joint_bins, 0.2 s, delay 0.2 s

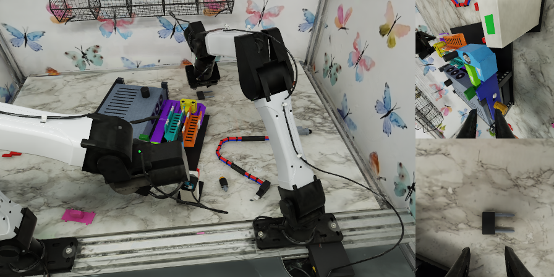R joints 21 134 111 -41 6 11, 527 -121 72, 45 6 -89, 14 -99 0, 43. L joints -88 88 64 -58 -46 28, 130 24 165, 72 -7 -69, -62 38 -69, 22. Camera -307 -70 685, 69 -6 -72, -10 -100 -1

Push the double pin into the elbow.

127 135 131 130 128 128 118 128 128 128 128 128 128 58
